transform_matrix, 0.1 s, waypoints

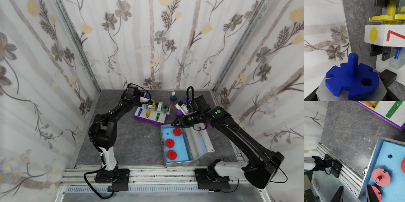R 215 -66 273, 13 68 -72, 31 -72 -62, 31. L 502 136 177, 70 -37 -61, -58 19 -79, 75. Camera -127 73 901, 63 -1 -77, -1 -100 1
right matrix: 0.941 0.313 0.130 0.215 0.145 -0.719 0.680 -0.066 0.306 -0.621 -0.722 0.273; gripper: 0.031
left matrix: -0.405 -0.584 0.704 0.502 -0.911 0.191 -0.366 0.136 0.079 -0.789 -0.609 0.177; gripper: 0.075

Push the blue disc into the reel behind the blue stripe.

right matrix: 0.926 0.349 0.144 0.215 0.136 -0.664 0.735 -0.061 0.352 -0.661 -0.662 0.296; gripper: 0.032
left matrix: -0.403 -0.590 0.699 0.501 -0.911 0.188 -0.366 0.137 0.084 -0.785 -0.614 0.177; gripper: 0.034
